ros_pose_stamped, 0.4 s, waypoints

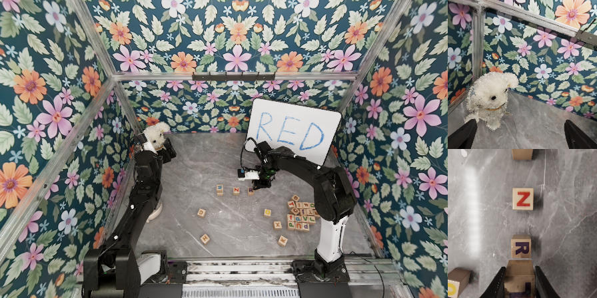R 339 -84 82, -1 31 -95, 100 0 -1, 28. L 406 330 300, 98 14 -13, 17 -94 28, 93. Camera -122 63 907, 64 0 -77, -1 -100 0
right_pose: {position: {x: 0.3393, y: -0.0835, z: 0.0824}, orientation: {x: -0.699, y: -0.697, z: -0.107, w: 0.116}}
right_gripper: {position: 0.0283}
left_pose: {position: {x: 0.4056, y: 0.3304, z: 0.3004}, orientation: {x: 0.735, y: 0.160, z: 0.657, w: 0.048}}
left_gripper: {position: 0.0926}

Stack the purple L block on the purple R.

right_pose: {position: {x: 0.3402, y: -0.0803, z: 0.0851}, orientation: {x: -0.700, y: -0.696, z: -0.110, w: 0.117}}
right_gripper: {position: 0.0164}
left_pose: {position: {x: 0.4055, y: 0.3305, z: 0.3006}, orientation: {x: 0.735, y: 0.161, z: 0.657, w: 0.048}}
